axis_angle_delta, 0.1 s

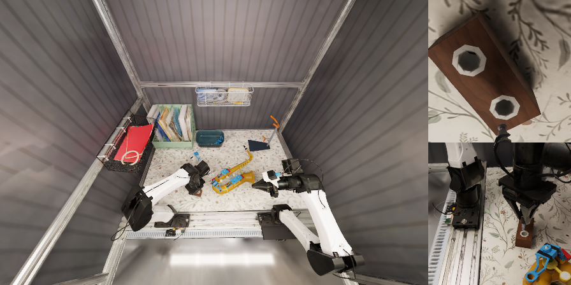R 94 -136 299, 1 96 -28, 100 -2 -2, 0. L 155 162 96, 1 -1 -100, 71 -71 1, 15. Camera -125 54 897, 63 0 -77, -1 -100 -1

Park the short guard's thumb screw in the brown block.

right position: 0.0 0.0 0.0
left position: 0.1 0.0 -0.3; rotation: 0.96 0.28 -0.02 0.4; gripper: 0.0
